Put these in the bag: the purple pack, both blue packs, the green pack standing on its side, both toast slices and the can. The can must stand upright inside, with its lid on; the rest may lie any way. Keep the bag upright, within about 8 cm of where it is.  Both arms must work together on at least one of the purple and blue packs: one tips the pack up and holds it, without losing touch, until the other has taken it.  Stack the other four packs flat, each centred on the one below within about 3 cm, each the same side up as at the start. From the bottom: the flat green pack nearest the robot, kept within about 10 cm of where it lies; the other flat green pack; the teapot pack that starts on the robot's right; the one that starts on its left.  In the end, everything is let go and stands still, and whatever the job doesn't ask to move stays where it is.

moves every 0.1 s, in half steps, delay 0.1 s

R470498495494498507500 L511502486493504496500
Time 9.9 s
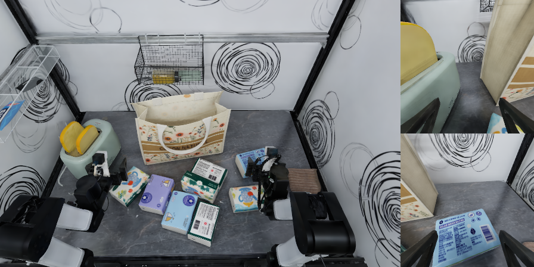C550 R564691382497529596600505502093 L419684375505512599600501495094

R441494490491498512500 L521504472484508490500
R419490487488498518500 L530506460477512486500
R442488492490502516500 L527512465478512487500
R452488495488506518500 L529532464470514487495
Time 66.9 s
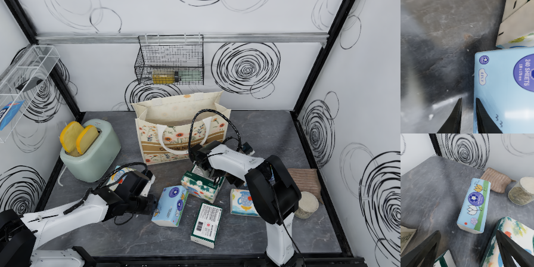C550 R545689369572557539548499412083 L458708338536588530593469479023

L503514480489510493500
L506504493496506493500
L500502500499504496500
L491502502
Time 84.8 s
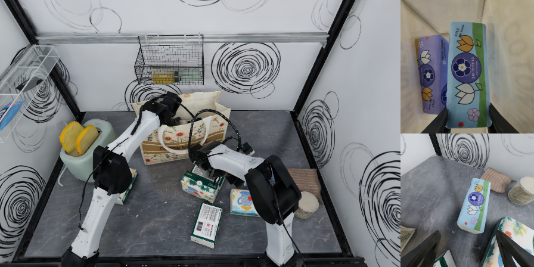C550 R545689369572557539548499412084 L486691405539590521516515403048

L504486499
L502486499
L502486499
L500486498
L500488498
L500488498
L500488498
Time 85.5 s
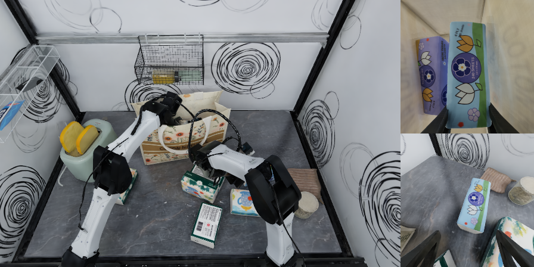C550 R545689369572557539548499412084 L486691406539590521516516403048

L500492498
hold
hold
L498504500
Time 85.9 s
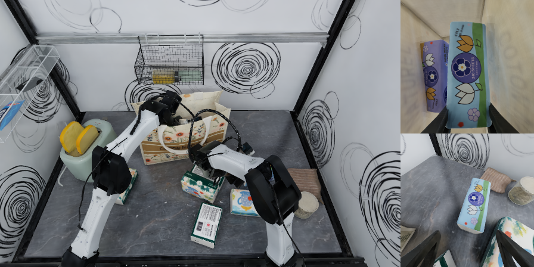C550 R545689369572557539548499412084 L486689405540589521516516403048

L498504500
hold
hold
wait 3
L500500500500500502519
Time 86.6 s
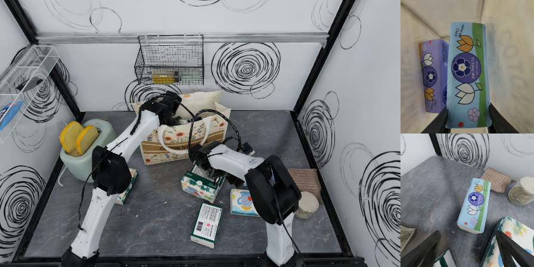C550 R545689369572557539548499412084 L486690405540589521516516403048

L500500500500500500519
L500500500500500500512
hold
L498504500
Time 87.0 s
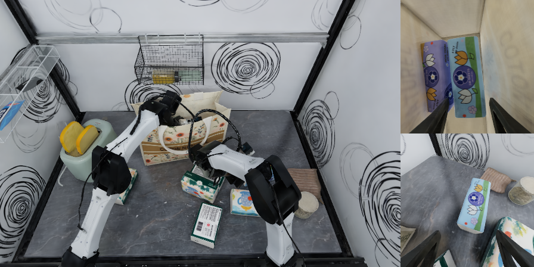C550 R545689369572557539548499412084 L486689405540589521516516403065

L498504500
L495480497493500488500
L493456496488500474500
L498428491486500462500
L496414493484496455500
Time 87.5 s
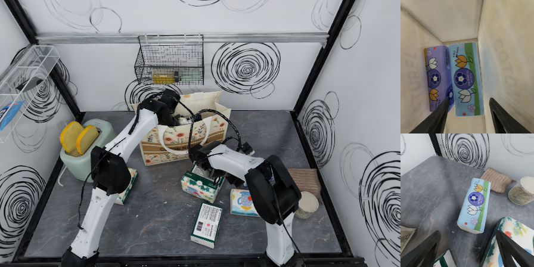C550 R545689369572557539548499412084 L487684405549585519516513402065

L493394486487498452500
L493370484494500449500
L493380488508504465500
L491400496522506485500
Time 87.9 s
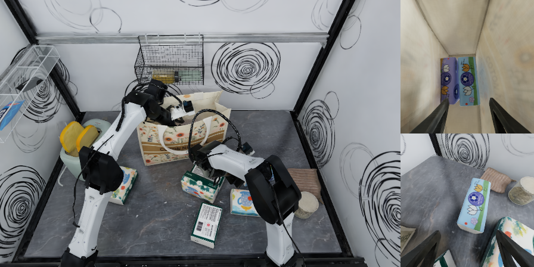C550 R545689369572557539548499412084 L485670404564575518519507402065

L490434506532506503500
L490460514538506515500
L488464518542504524500
L486458515545500529500
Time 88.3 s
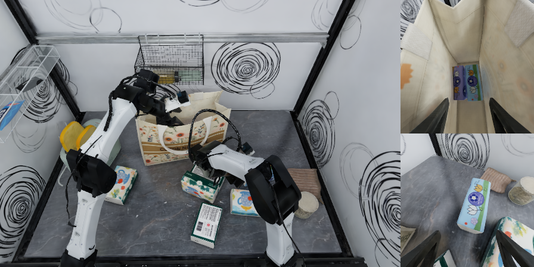C550 R545689369572557539548499412084 L483657404566570526517520404065

L489448510546496533500
L488440507547494534500
L484434500545488535500
L480430497545482535500
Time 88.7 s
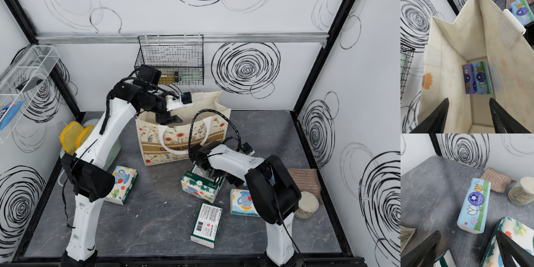C550 R545689369572557539548499412084 L483648403557572540511541410065

L478426497545478535500
L476428496544476533500
L473424500546474531500
L470420503546472529500
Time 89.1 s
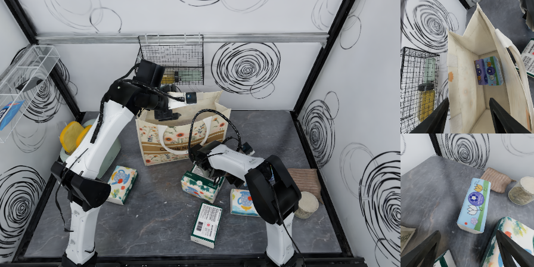C550 R545689369572557539548499412084 L483635398544569558508561422065

L470410503549472528500
L470402503550472524500
L447422500533466508500
L421442496516460492500
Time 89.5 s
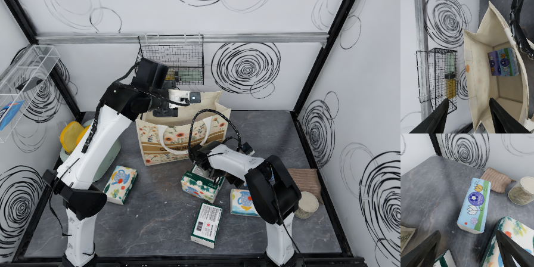C550 R545689369572557539548499412084 L481623395530560574505577436065

L425464497508464485500
L417488503498462481495
L416510509492462480495
L419524512488464481500
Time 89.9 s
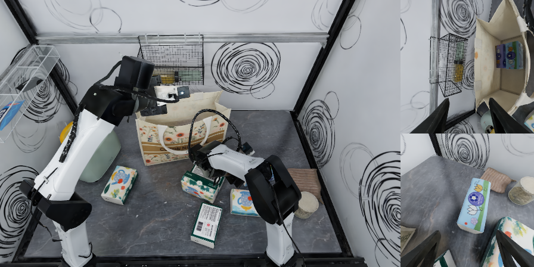C550 R545689369572557539548499412084 L470616390523556580518578440063

L416526509487464478500
L415524504487464476500
L414528500485466476500
L415530496485466478494
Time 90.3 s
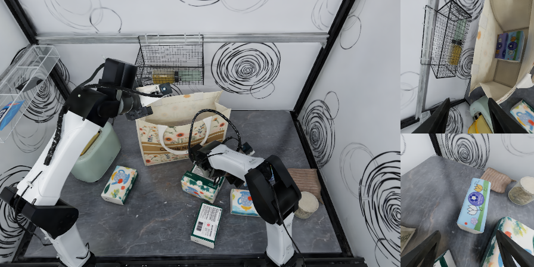C550 R545689369572557539548499412084 L454620389514561578536570439061

L417536495485468478494
L415542492482468479500
L443534499487476485500
L443532499488476483500
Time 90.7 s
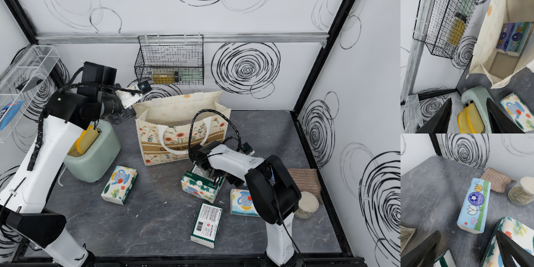C550 R545689369572557539548499412084 L442623387509565576550563440056

L439540498486476482500
L419546495482472481500
L439534498487476485500
L444534495487478485494
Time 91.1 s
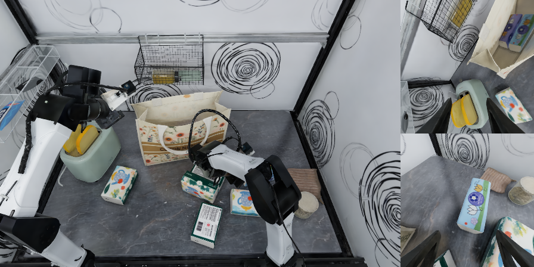C550 R545689369572557539548499412084 L431627385505569572561555443056

L440540492486476482494
L420548489482472481500
L438538494487476487500
L444540493487478485500
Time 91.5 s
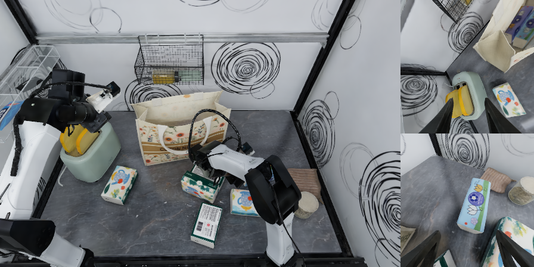C550 R545689369572557539548499412084 L421631383503573569571547448051

L440544492486476482500
L424552490484472480500
L416556490482468479500
L426558491482470479500
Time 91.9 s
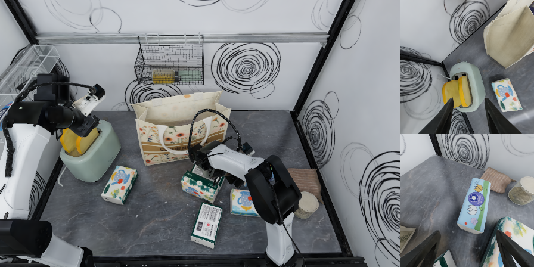C550 R545689369572557539548499412084 L411636381501576564581538455051

L438552494484474480500
L456544496487480485500
L465544500487482485500
L472546504487484487500
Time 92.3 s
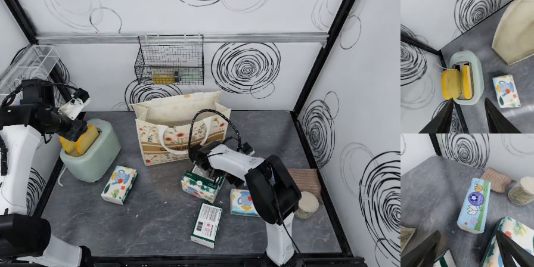C550 R545689369572557539548499412084 L401642378500580560589528464051

L472548506487484487500
L473548508486484489500
L475548509486486490500
L477548511488488491500
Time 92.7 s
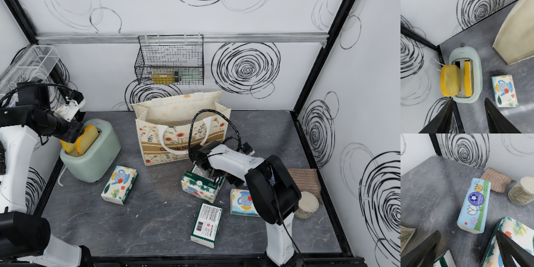C550 R545689369572557539548499412084 L398643378500581559592523468051

L477550511486488490500
L477550511486488490500
L478548513487488493500
L483544512489490493500
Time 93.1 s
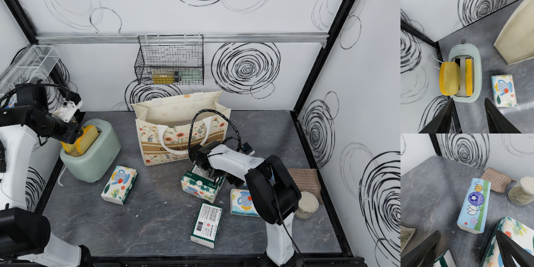C550 R545689369572557539548499412084 L396646378501583556594519471051

L485538511491492496500
L487534513491492496500
L487532513492494498500
L487530513492494498500
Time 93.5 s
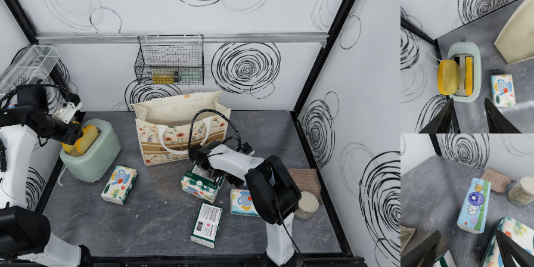C550 R545689369572557539548499412084 L396647377501583556594518472051

L487530513492494498500
L487526511494494499500
L490518508
L495506505
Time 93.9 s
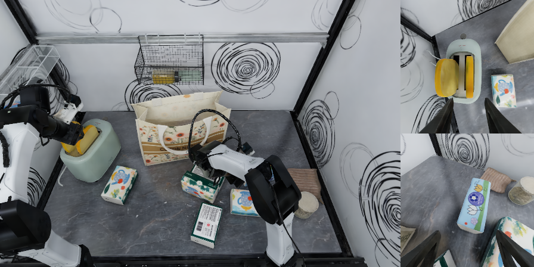C550 R545689369572557539548499412084 L395651379501585552595515473051

L495498503
L496498501
hold
hold
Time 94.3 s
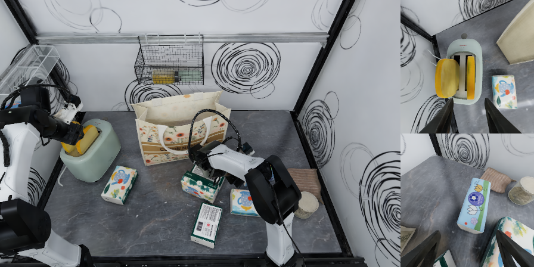C550 R545689369572557539548499412084 L394651379501585553595516474051

hold
hold
hold
L498522508500502500500
L496546518500504500500
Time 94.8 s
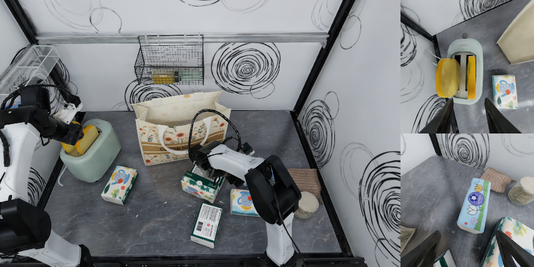C550 R545689369572557539548499412084 L394651379500585553595516474051

L496562524
L499560531
L501554537504506501500
L503552540506506501500
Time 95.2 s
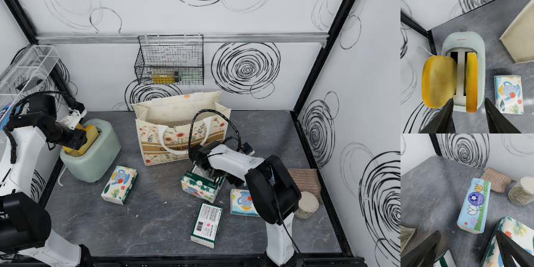C550 R545689369572557539548499412084 L393663381500586551595515474051

L505532530506506501500
L506514520506504501500
L507496514506504501500
L508496508504504501500
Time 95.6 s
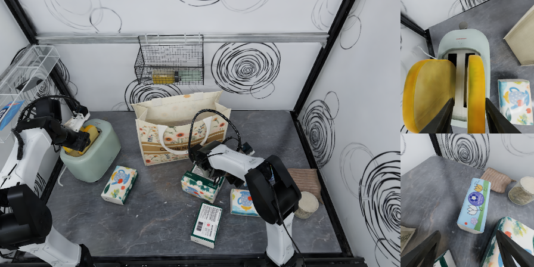C550 R545689369572557539548499412084 L392667384500586551595515474051

L509498504502506500495
L510500502502506500495
L508500502500504500490
L508500502500504500490
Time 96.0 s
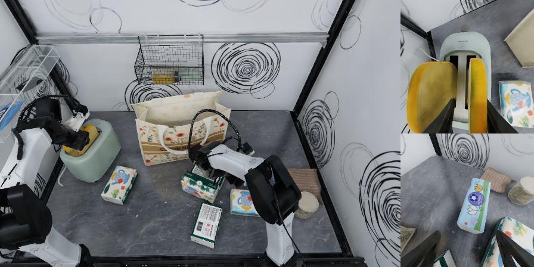C550 R545689369572557539548499412084 L392667385500585553595516474045

L508498500500504500490
L506498501500502500490
L504498501500502500490
L502498500500500498490
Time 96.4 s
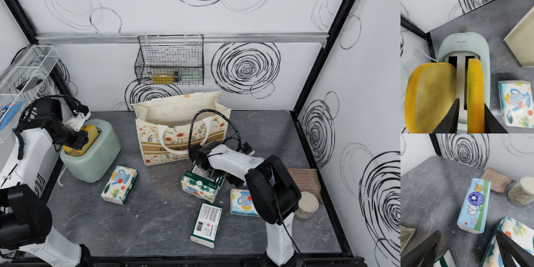C550 R545689369572557539548499412084 L393667385500585553595516473030

L500498500500500498490
L500498500500500498490
L500498500500500500490
L498500500500500500492
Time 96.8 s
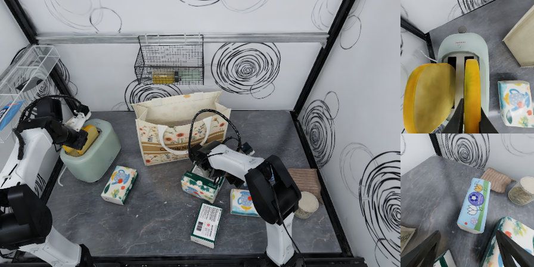C550 R545689369572557539548499412084 L393667385501585553595516473015

L498500500500500500494
L498500500500500500495
L498500500500500500495
L500498500500500500495
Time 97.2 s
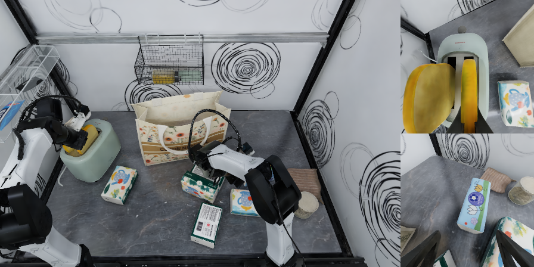C550 R545689369572557539548499412084 L393667385501585553595516472009

L500500500500500500495
L500500500500500500505
L502478499
L507456497
L511428496
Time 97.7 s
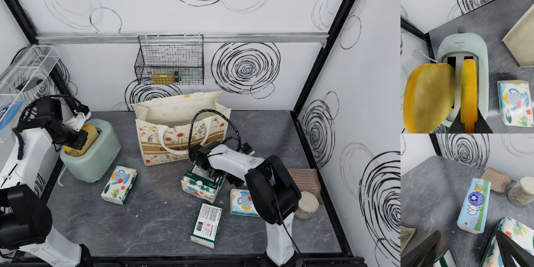C550 R545689369572557539548499412084 L394665385502585552595515472009

L513412497
L516402493501500504500
L517398490501500506500
L531406489507510514500
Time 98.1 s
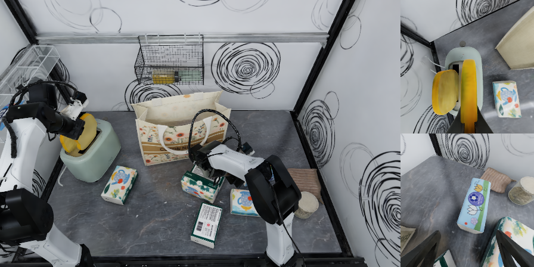C550 R545689369572557539548499412084 L397648386502583556594518470009

L546418486509518521500
L565434487511526525500
L570426490516528528500
L573416495522530530500
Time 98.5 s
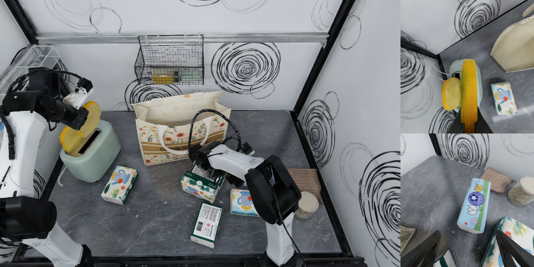C550 R545689369572557539548499412084 L406637387503579561588527461009

L573412495526530531500
L579418496526530531500
L581426498526530531500
L580442502522526528500
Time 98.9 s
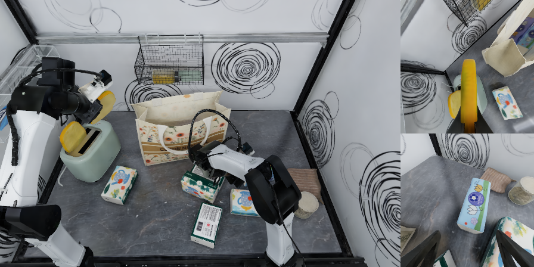C550 R545689369572557539548499412084 L424623387507570571572546448009

L574458507519524525500
L565474513515520522500
L568484518514518520500
L571484521514518518500
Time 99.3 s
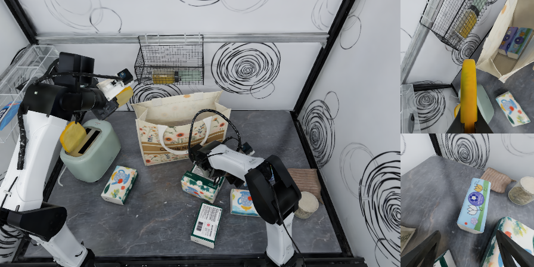C550 R545689369572557539548499412084 L436618387512566574559555442009

L579478521517520516500
L581478523519522517500
L581482521519522517500
L581484521519522517500
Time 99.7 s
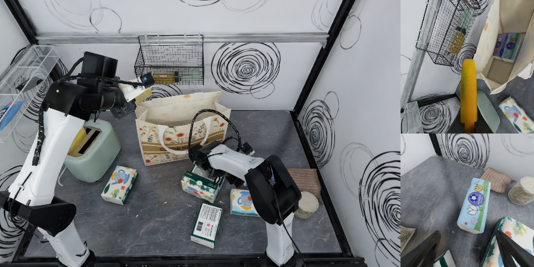C550 R545689369572557539548499412084 L452618388518564575544563436009

L583488524519522517500
L578488525519522515500
L567490522518520512500
L551488520516514510500
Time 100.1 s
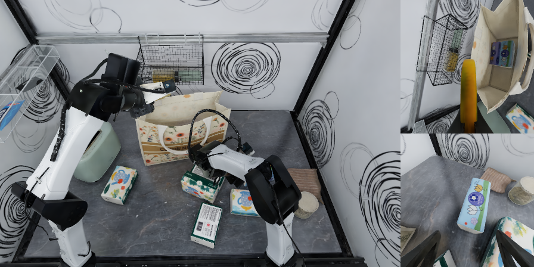C550 R545689369572557539548499412084 L466619390524562575529569433009

L541490520514512510500
L534490520513510507500
L528494521511510507500
L524496518509508506500
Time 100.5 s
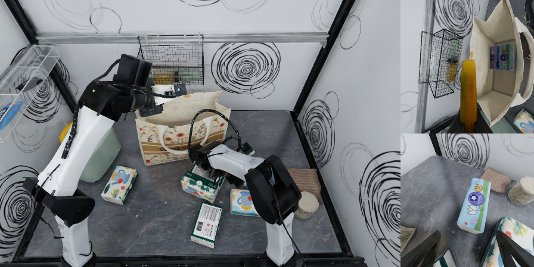C550 R545689369572557539548499412084 L471619391527561575521572434009

L523496516509508504500
L523494514509506504500
L524496512507506504500
L523498514507506504500
